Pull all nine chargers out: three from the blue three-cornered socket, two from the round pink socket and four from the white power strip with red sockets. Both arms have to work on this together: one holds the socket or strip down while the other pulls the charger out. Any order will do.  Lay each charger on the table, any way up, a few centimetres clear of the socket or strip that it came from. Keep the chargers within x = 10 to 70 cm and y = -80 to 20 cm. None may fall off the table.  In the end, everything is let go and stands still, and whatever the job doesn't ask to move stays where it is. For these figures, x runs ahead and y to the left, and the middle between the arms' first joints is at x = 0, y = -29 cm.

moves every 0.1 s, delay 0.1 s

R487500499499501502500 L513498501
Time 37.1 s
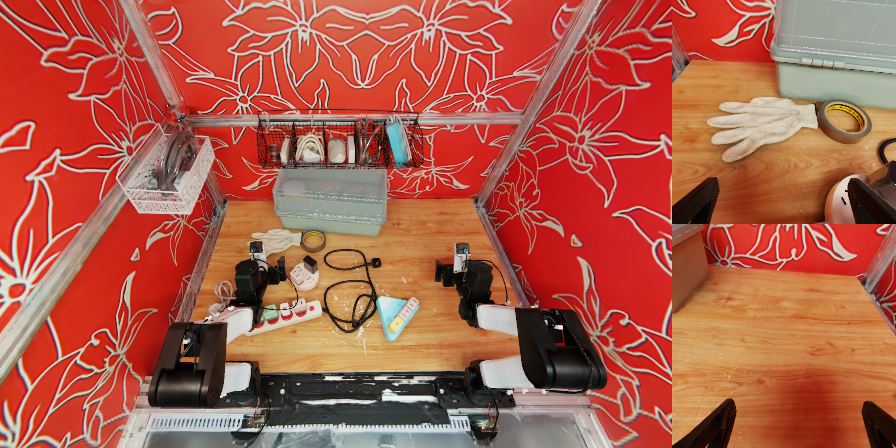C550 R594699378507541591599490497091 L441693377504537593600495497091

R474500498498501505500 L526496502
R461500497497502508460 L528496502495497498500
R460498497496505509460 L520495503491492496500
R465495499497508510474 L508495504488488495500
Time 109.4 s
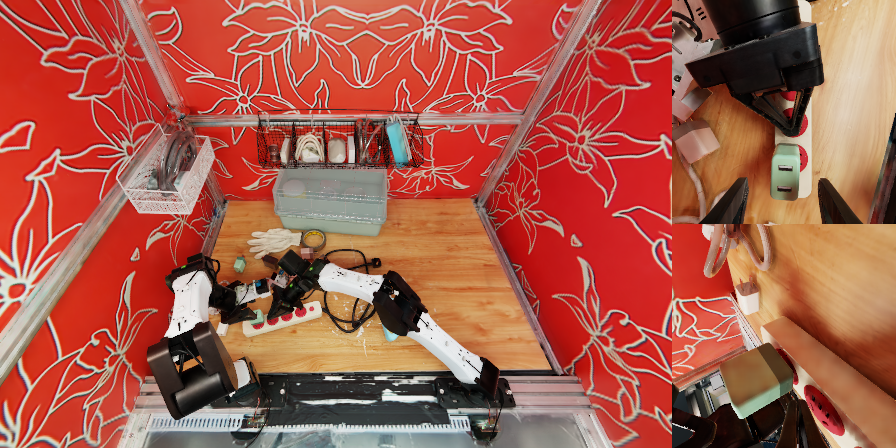C550 R443710333431556454558581512000 L436695332544589513527501404050

hold
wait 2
R501506499 L500503500
R501513499 L500507499
R505524499499502496500 L499514500
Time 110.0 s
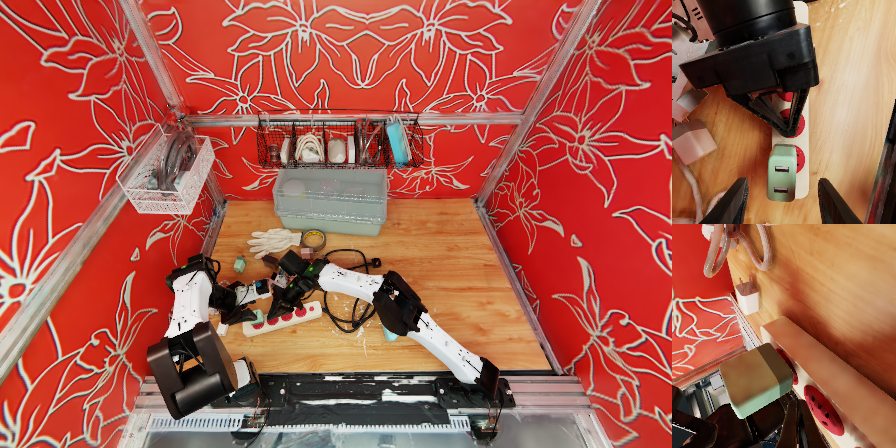C550 R443711333431556454558581511000 L436696332544589512527499404050

R508533499499502492500 L498520503
R507529500499502492500 L496523506503501501500
R507528500499502492500 L495525508504501501500
R507528500499502492500 L495521509504500502500
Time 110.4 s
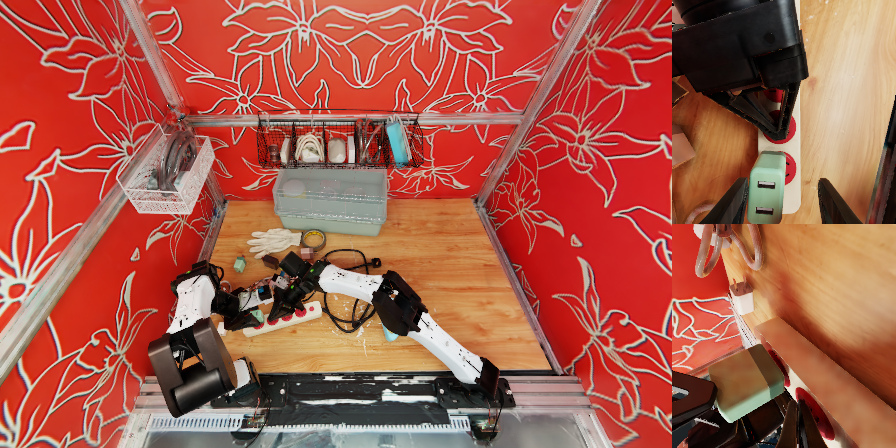C550 R443712332431556454558581511000 L437701329546588509526496404050

R507528500499502493500 L495517509504500502500
R507528500499502493500 L495509510505500502500
R507528500499502493500 L494505509504499502500
R512538499499503489500 L495502508504500502462
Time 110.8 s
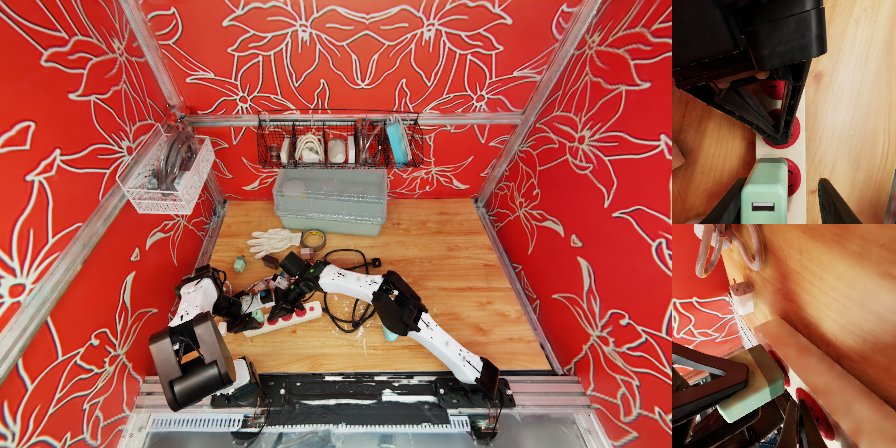C550 R443712332431556454558581511000 L437706330546588510526497403050

R517549499498504485500 L496502507503500501462
R520555499498504482500 L497500505502500501479
R523561499498505480500 L498499502500500501488
R523561498498505480500 L501489504502500499488
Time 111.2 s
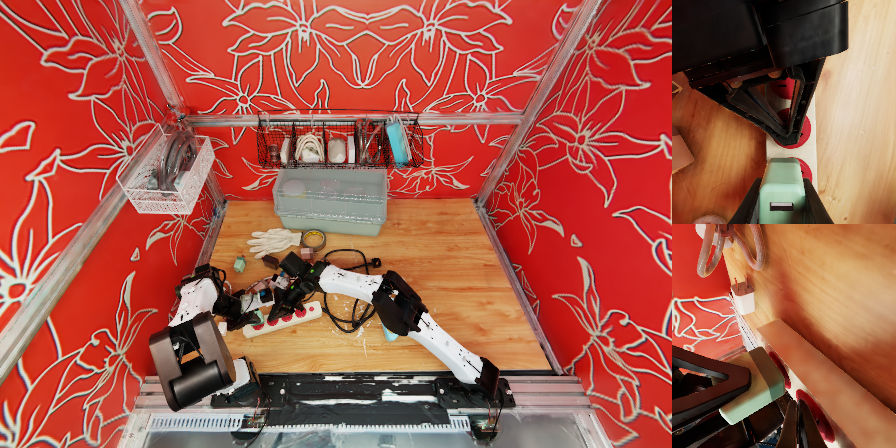C550 R443712332430555454557582511000 L437706331545589512526500403026

R523560498498504480500 L502479507504499497488
R523560498498504480500 L502465507504499497490
R523560499498505480500 L503451506504499497490
R519552499498504483500 L503448506504500498490
R515543499498503486500 L503459503503500498490
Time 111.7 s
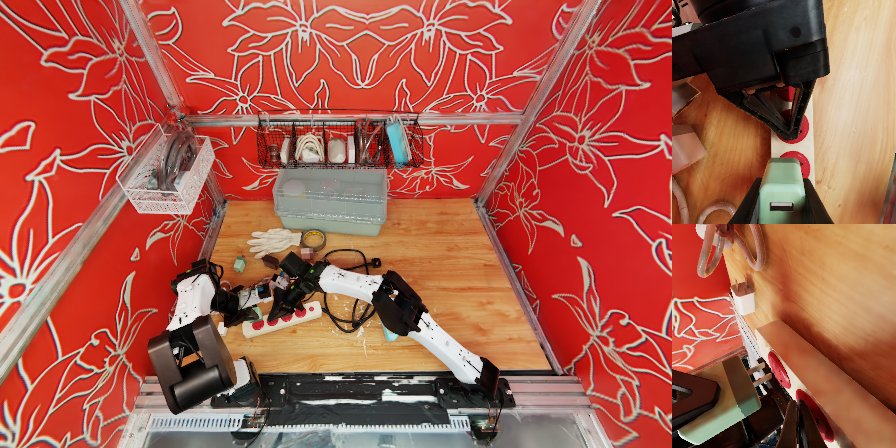C550 R443712332430555454557581511000 L436699333544589513526502403026

R511534500499502489500 L504477495498500497490
R508527500499502492500 L503485495498499498490
R506521500499501494500 L502489498
R504517500500501495500 L501490501
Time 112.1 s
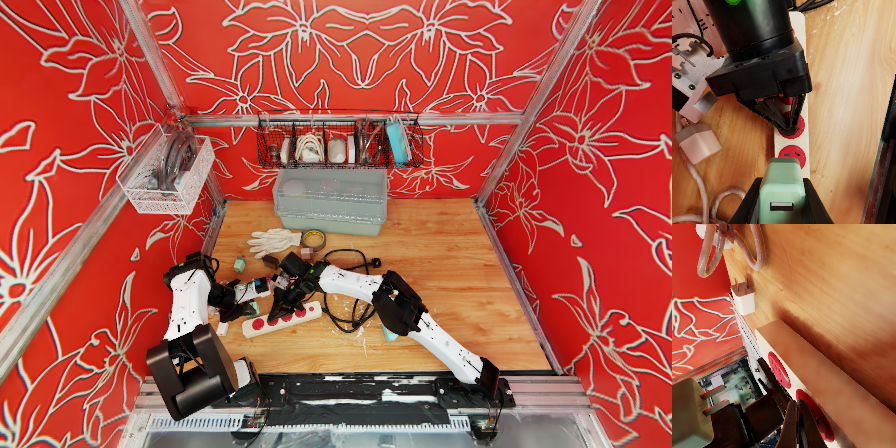C550 R443712332430555454557581511000 L437692332545588512526500403026

R503515500500501496500 L499490503501499500490
R502512500500501497500 L498491503
R503510501499501497500 L498491503
R502507501 L498493503
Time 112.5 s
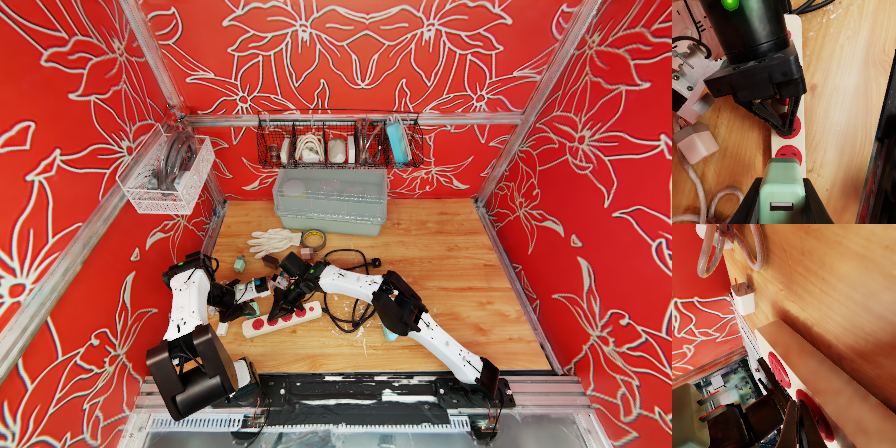C550 R443712332430555454557581511000 L437691331546588511526499403026

R501504500500500498500 L498493503501500501490
R500501500 L497493504
R500499500500500499500 L497493504
L497495503
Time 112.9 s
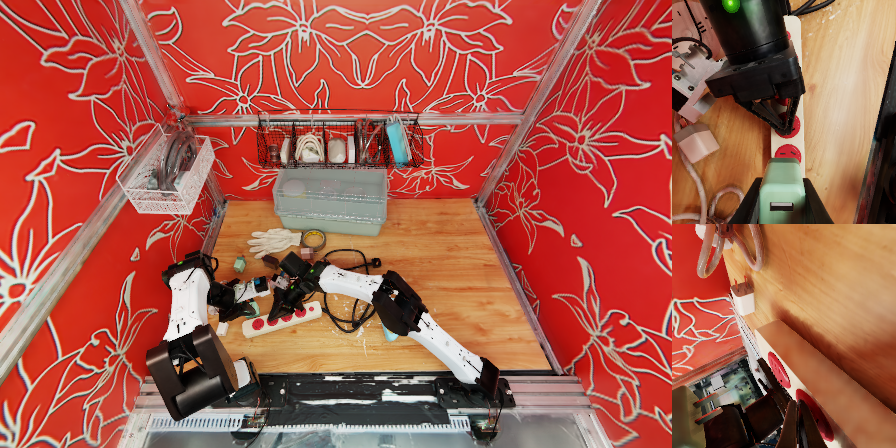C550 R443712333431556455558581511000 L437690331545588511526499403026

L499498501
hold
hold
hold
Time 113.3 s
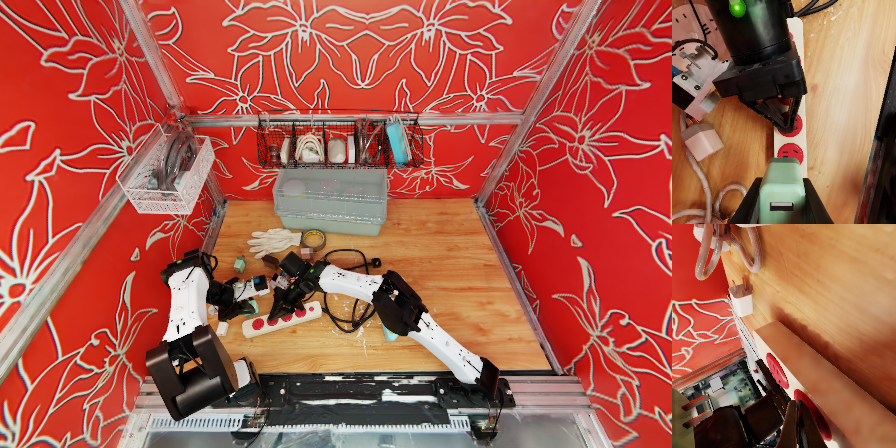C550 R443712333431556455558581511000 L437689332545588512526500403026

R499490500 L505489495502499501490
R499482500 L511479490504499502490
R501481501 L522478481506499501490
R503482502 L531482474507498499490
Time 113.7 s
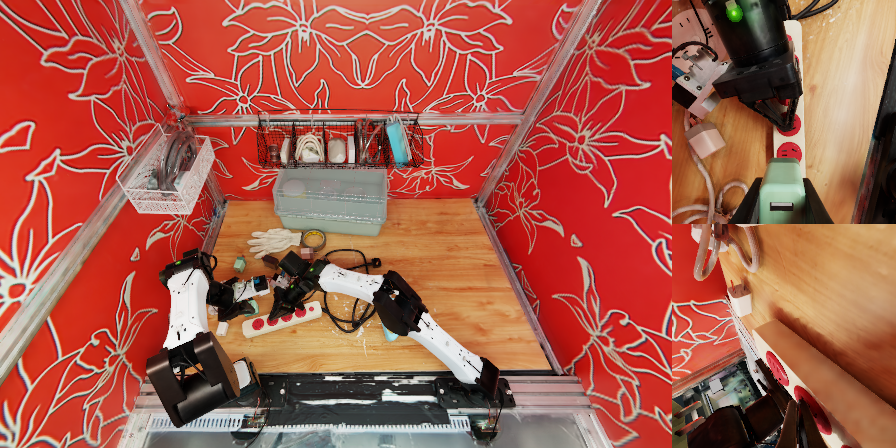C550 R444712333432558455560579510000 L438686331543589515525504403026

R505482502500499504500 L535491471505498497490
R511477504501498505500 L539502471503497492490
R518472507501498505500 L541508474502497490490
R523467510502498506500 L542511476503496488490
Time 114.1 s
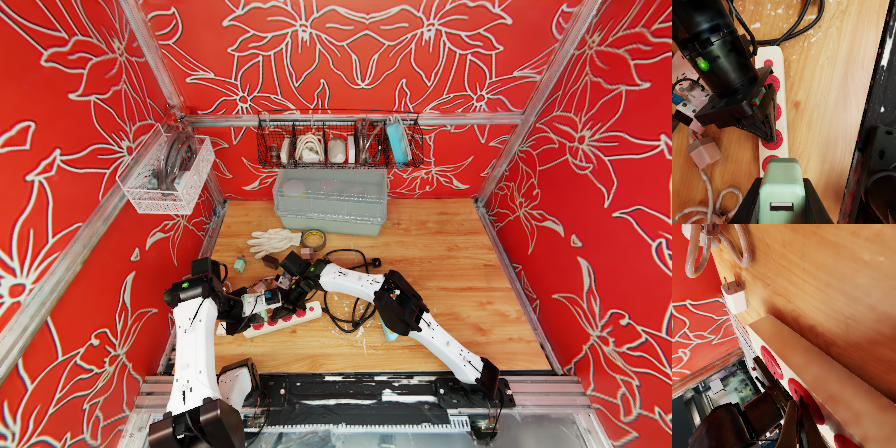C550 R445712332433559454562578509000 L446682323542588522523513404026

R516467508502498507500 L530507487503496490490
R519462507502498508530 L530507493504495488490
R522460505502497508530 L534509497503495486490
R529458505502497507520 L542514493504498484490
